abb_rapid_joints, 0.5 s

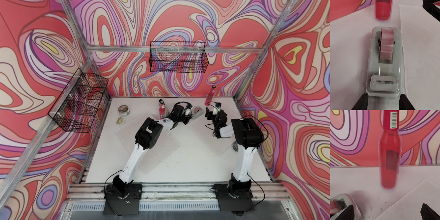R joints 4 121 50 61 6 1, 530 -287 97, 99 -3 -17, -3 -100 0, 78. L joints -37 143 99 14 14 5, 505 -117 43, 54 -70 -47, -78 -63 5, 36. Camera -130 82 883, 64 -1 -77, -1 -100 1
T_ROB_R: MoveAbsJ [3.7,121.2,50.2,60.9,5.8,1.2], vmax, fine, tool0;
T_ROB_R: g_MoveTo 78.4;
T_ROB_L: MoveAbsJ [-37.1,142.9,99.4,14.4,13.7,5.3], vmax, fine, tool0;
T_ROB_L: g_MoveTo 35.7;

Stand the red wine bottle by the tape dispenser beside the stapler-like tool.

T_ROB_R: MoveAbsJ [1.9,135.3,75.8,53.7,5.0,0.6], vmax, fine, tool0;
T_ROB_R: g_MoveTo 78.5;
T_ROB_L: MoveAbsJ [-30.0,113.5,63.3,25.6,10.9,5.7], vmax, fine, tool0;
T_ROB_L: g_MoveTo 36.3;
